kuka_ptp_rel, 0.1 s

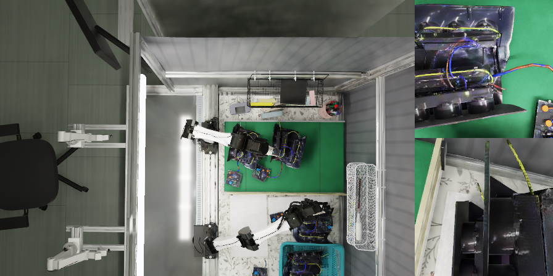R joints 27 137 142 -55 24 9, 560 -79 216, 70 -7 -71, 11 -97 20, 3. L joints -15 63 69 -52 0 0, 297 228 278, 67 -17 -72, -26 -97 0, 24. Camera 19 247 1993, -2 3 -100, 100 0 -2

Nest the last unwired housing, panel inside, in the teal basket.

R: PTP_REL {A1 0.02, A2 0.21, A3 0.62, A4 -0.53, A5 -0.05, A6 0.01}
R: GRIP(0.0)
L: GRIP(23.5)
